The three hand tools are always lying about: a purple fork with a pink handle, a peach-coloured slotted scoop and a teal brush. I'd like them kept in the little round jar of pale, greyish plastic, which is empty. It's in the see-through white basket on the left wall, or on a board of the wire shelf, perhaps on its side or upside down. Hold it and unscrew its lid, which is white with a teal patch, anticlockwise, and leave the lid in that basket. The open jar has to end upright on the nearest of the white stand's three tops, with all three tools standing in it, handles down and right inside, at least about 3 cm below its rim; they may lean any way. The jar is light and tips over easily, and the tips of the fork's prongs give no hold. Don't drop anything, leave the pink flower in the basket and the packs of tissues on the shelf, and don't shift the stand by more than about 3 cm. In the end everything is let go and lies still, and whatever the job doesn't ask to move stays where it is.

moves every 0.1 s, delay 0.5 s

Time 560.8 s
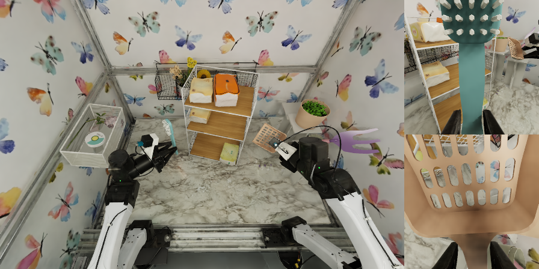C551 R588643351507555583555429543036 L476631347581499559559500419024

R527458512524523518500
R526461512524522518500
R527462513524522518500
R527465513524522518500
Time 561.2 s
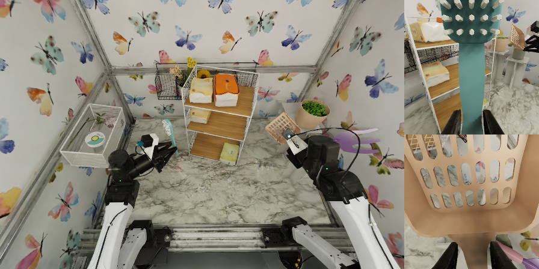C551 R597634351519544588573434517036 L476631347581499559559500419024

R526465514524522518500
R525468514524521517500
R524470513524520516500
R522473513523518514500
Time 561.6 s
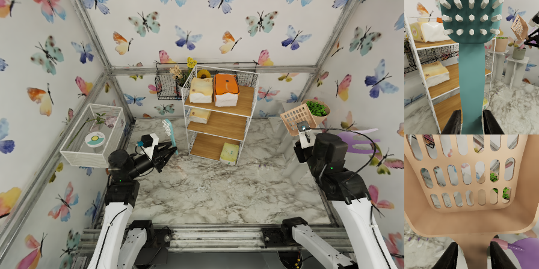C551 R605628351533536588583445492036 L476631347581499559559500419024

R520474512523517513500
R519476513522516513500
R519478513522516513500
R519480513522516512500
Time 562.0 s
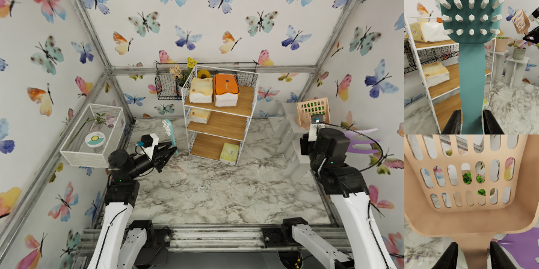C551 R612624353545531584586459469036 L476631347581499559559500419024

R519481513522515512500
R517485512521514511500
R516488510521513510500
R511498508518510507500
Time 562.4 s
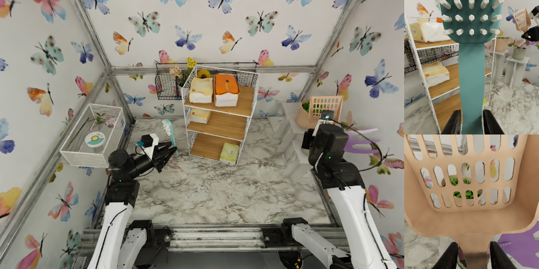C551 R617623355554527579583473452036 L476631347581499559559500419024

R509510506514508505500
R506518503511506503500
R504515500511504502500
R504509498512504501500
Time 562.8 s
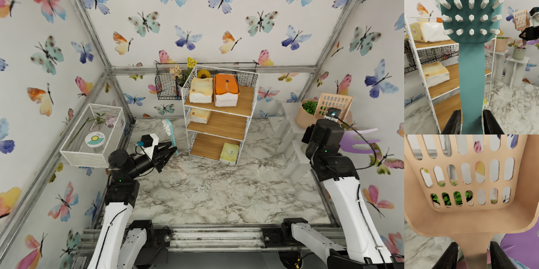C551 R621624358561526575579485441036 L476631347581499559559500419024

R503505499512503501500
R503499501511503500500
R502498503510503500500
R502498503510502500500
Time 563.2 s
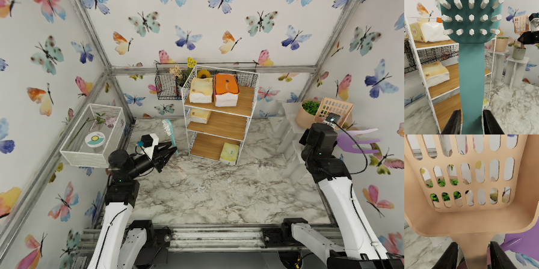C551 R623631359565526572575493435036 L476631347581499559559500419024

R502499502509502500500
R502499502509502500500
R502496503509502500500
R502497504509502500500
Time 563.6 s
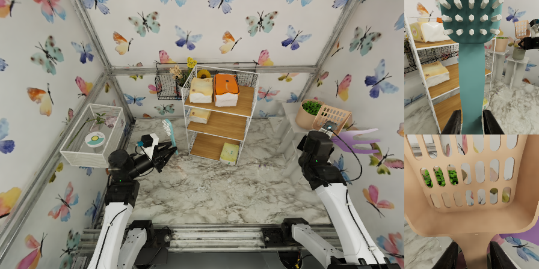C551 R623637357565525572575495434036 L476631347581499559559500419024

R502498503508502500500
R502497503508502500500
R502494503508502500500
R502495504507502500500
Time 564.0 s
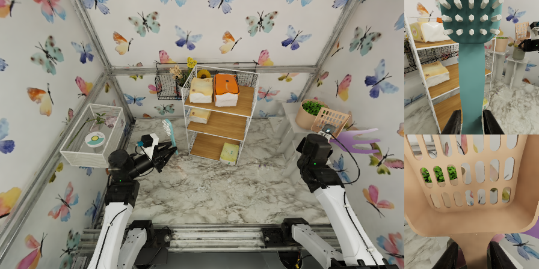C551 R623639356566524571574495433036 L476631347581499559559500419024

R502495504507502500500
R502495504507502500500
R502494503507502500500
R502495503506502500500
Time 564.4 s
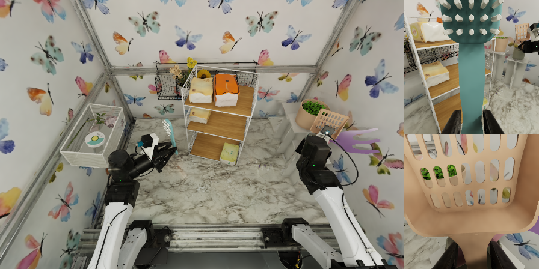C551 R623641356566523572574496433036 L476631347581499559559500419024

R501495503506502500500
R501495503505501500500
R500495503504501500500
R499495502
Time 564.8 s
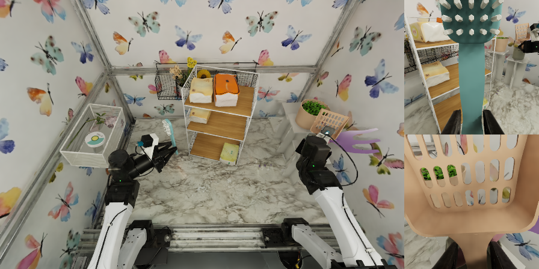C551 R624641356566522572574497433036 L476631347581499559559500419024

R499497501
R499498501
hold
hold
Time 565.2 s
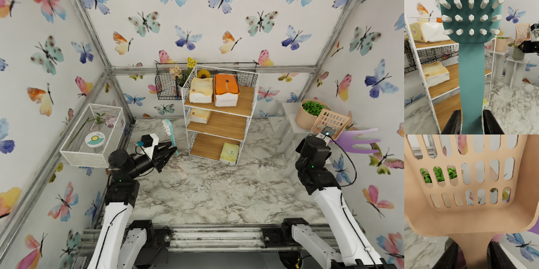C551 R624640356567520571573499432036 L476631347581499559559500419024

hold
hold
R499500500499499500518
R500500500499499500518
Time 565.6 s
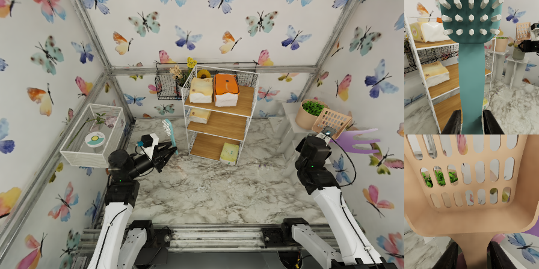C551 R624640357568518571572500431036 L476631347581499559559500419024

R500500500499499500512
hold
hold
hold
hold
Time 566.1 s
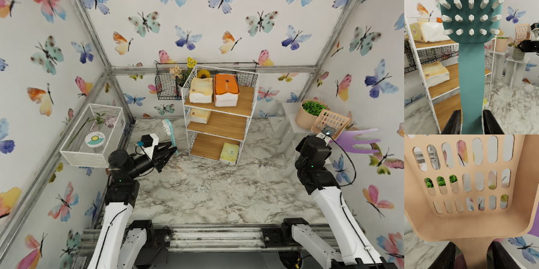C551 R624640357568518571573500431047 L476631347581499559559500419024

hold
R497498497
R494496494
R487491483 L505499499500502501500
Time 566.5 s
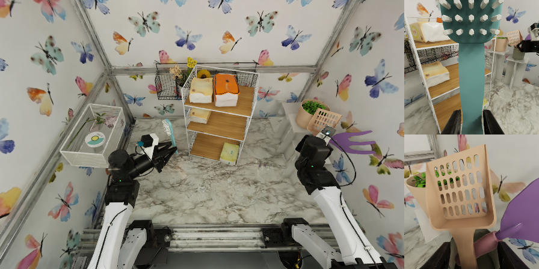C551 R624640357567518572573500432053 L476631347581499559559500419024

R479487475 L509498499500505502500
R477485467501502501500 L517495498501509504500
R480486463501504501500 L524493498502514506500
R488492468501500501500 L529493496503517507500
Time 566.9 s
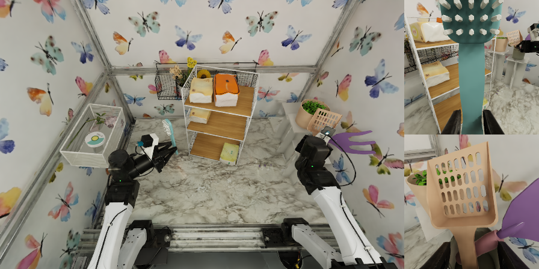C551 R623640357566519572574500432053 L476631347581499559559500419024

R495497474501495501500 L530494495504518508500
R498499483503489500500 L531496493504519508500
R492500491504483499500 L531497493504519508500
R483505500504478497500 L532497492505520507500
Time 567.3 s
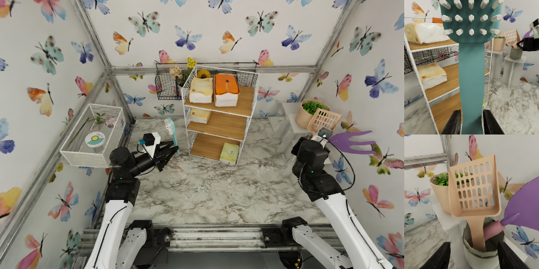C551 R615636353562518576577501437053 L477631347582500557557501418024

R476503505506475495500 L532498493505520507500
R471500506508473495500 L533502494504520507500
R468497506510472494500 L533503494504520507500
R465495506512472494500 L534504494505520506500
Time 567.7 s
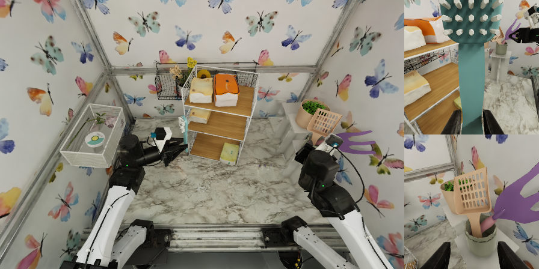C551 R611629343556514581581509442053 L487629348591505542542505409024

R462496506512471494500 L535506494505520506500
R460496505513471494500 L537508494505521505500
R459495503513471494500 L537510493505521505500
R458495500513471494500 L538513492505521505500
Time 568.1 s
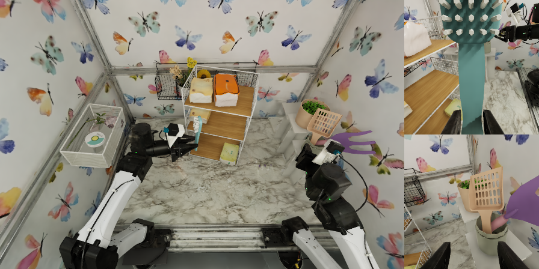C551 R608630341540508591591509460053 L497627347597509524523512403024

R457495498513471494500 L539515491505521505500
R458497496513471494500 L540517489505521504500
R458498495513472494500 L540519488504521504500
R469498495511479495500 L527516489502515503500
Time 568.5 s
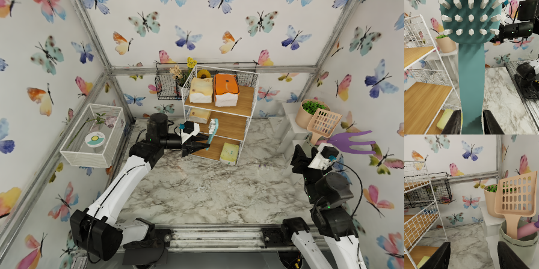C551 R598630343512496599599508488053 L510628347599515503500519402024

R470497493511479495500 L526516487502515503500
R471497490511479496500 L528517484502516503500
R475499492509482496500 L526514485502515502500
R473501490509481496500 L528520483501516502500
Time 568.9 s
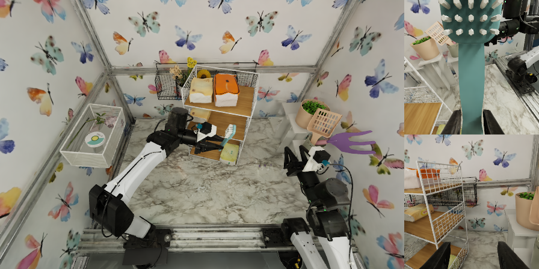C551 R586631343486487598599504515053 L524631346597520484480524405024

R473501488509480496500 L528523481501516503500
R478503490507483497500 L525518482500515502500
R476504488507481497500 L522517481500514502500
R473505486508478496500 L517516482499512502500
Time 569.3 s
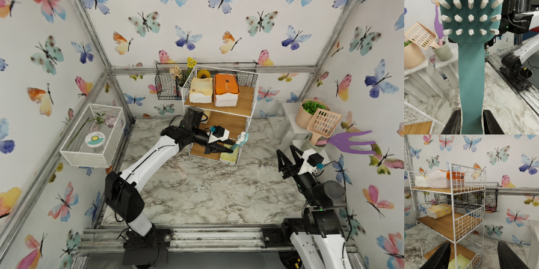C551 R578631342465480592594497535053 L534635344593524472466528410024

R470507484508476495500 L511511485498509501500
R470508482508475494500 L506508487497507501500
R470505478510475494500 L501506491496505501500
R471504476511475494500 L500504493496504500500
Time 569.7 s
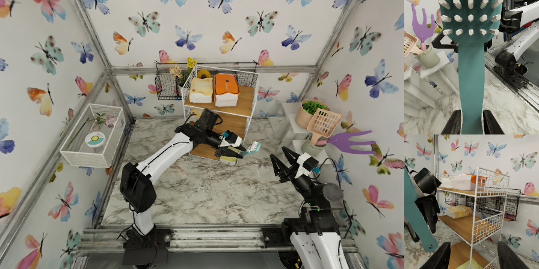C551 R570630338448475582585490551053 L543641341588528462454531417024

R471502481509479495500 L501504494496504500500
R471500487507484496500 L501504494496504500500
R475499496505491498500 L501504494496503501500
R481496504504497499500 L500502495497502500500
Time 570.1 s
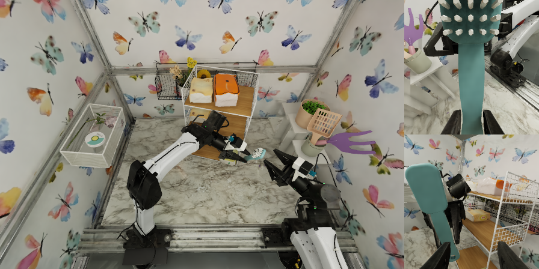C551 R562631334430473566571481567053 L547643338585530457448532420024

R487493511503502500500 L500499496
R493492512503505501500 L500498498
R495494511502505501500
R496496510501505501500
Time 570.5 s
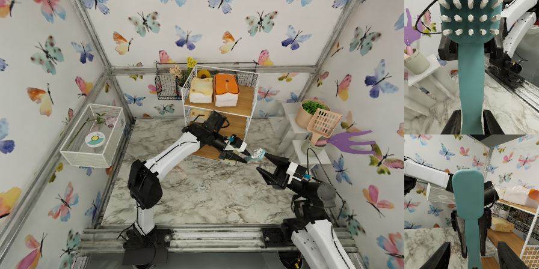C551 R552632329416473546553473580053 L547644337584529455447531421024

R495497510500504501500
R494497511500504500500
R495498511500504500500
R497498509500504500494
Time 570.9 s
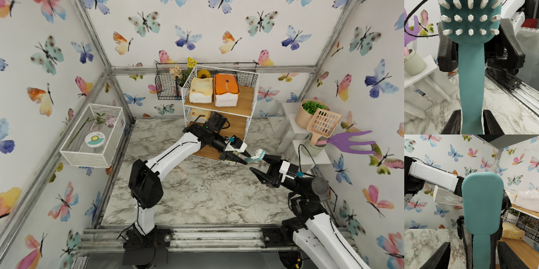C551 R546631329413472542549470582053 L547644336583528453446529421024

R498500508499504501494
R499500506499504501488
R500500506499503500488
R501501506499503500488
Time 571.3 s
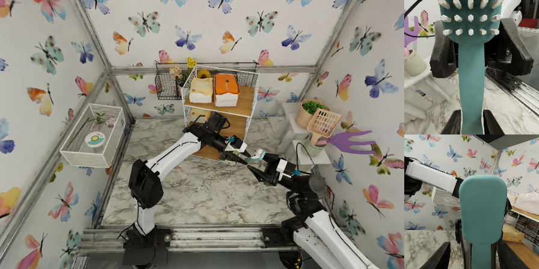C551 R544629331414472542550470581053 L547644336584528453446530421024

R501501506499503500488
R501502506499503500488
R501502504499502500488
R500502502499500500488
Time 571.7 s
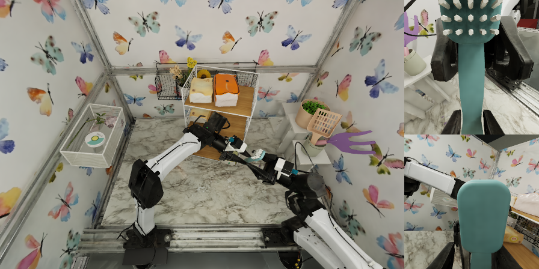C551 R543629332414472543551469581041 L547645336584528453446529421024

R499502500499499499489
R499502500499499499489
R499502500499499499494
R499502500499499500494
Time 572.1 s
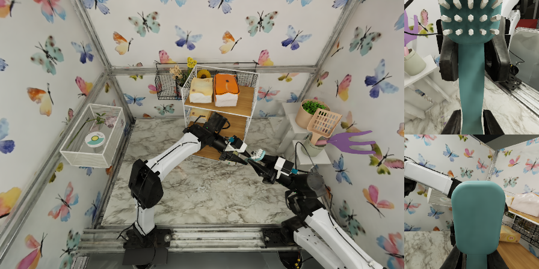C551 R544629333416471545553470579023 L547645336584528453446529421024

R499502500499499500494
R499502500499499500504
R499502500
R499502500
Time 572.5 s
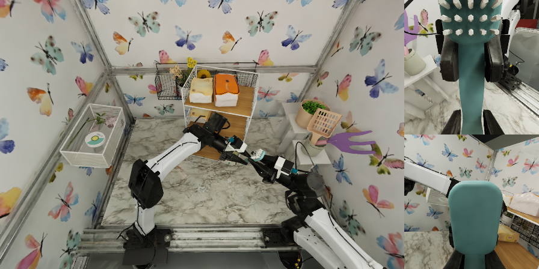C551 R544629333416471546553470579020 L547645336584528453446529421024

R499502500
R500502500 L499499500501500500525
R500502500 L500499500500500500525
L500500500500500500516
R501498499
R502497498
R502497498
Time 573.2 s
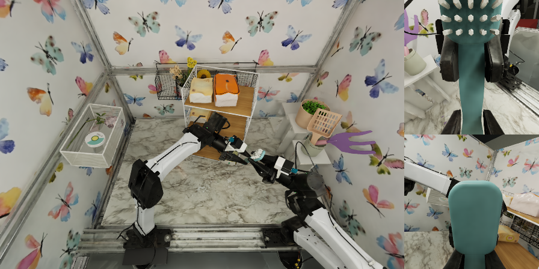C551 R544629333416471545553470579020 L547645336584528453446529421029

R502497498 L499501501
R501498499
R501500500 L491498505
R502500500 L482496510
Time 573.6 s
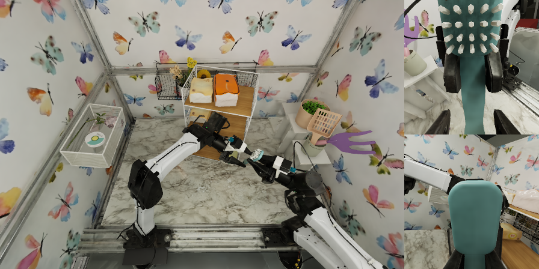C551 R543630333415473545552471580020 L547644336584528453446529421048

R509500500500503500500 L472491515
R515499500500504501500 L463489521
R520494511497509502500 L465495518497501501500
R521493522493513503500 L470504513495502503500
